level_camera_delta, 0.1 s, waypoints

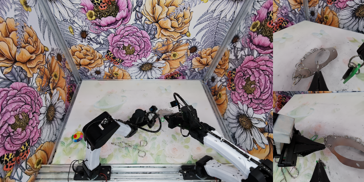R 179 729 409, -56 58 59, 82 30 48, 1. L 138 784 452, 83 28 49, 51 -1 -86, 2. Camera 886, 0 76 65, 100 0 0

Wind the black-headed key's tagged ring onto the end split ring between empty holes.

R512495515506501485499 L514464514515500475498
